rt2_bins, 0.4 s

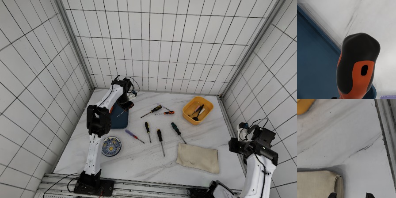R 226 -416 175, 55 -10 -83, -18 -98 -1, 30. L 460 214 99, 4 -2 -100, -54 -84 -1, 18. Camera -107 21 857, 67 4 -74, 8 -100 2

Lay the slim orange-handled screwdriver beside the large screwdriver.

0 128 128 128 128 128 128 172 138 159 123 128 131 187 255
